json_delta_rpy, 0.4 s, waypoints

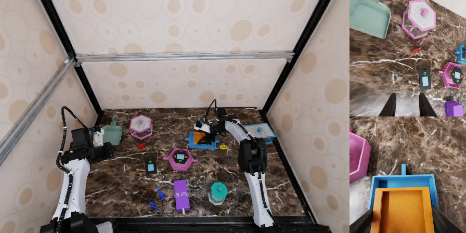R 512 -93 40, 5 71 -70, 100 -8 -1, 70. L 320 343 198, 60 -21 -77, 14 -92 36, 29. Camera -109 38 907, 67 2 -74, 2 -100 -1

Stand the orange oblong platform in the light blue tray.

{"right": {"position": {"x": 0.4, "y": -1.3, "z": -1.9}, "rotation": {"roll": -1.1, "pitch": 0.4, "yaw": -0.1}, "grip": 0.86}, "left": {"position": {"x": -0.1, "y": -0.1, "z": -0.2}}}
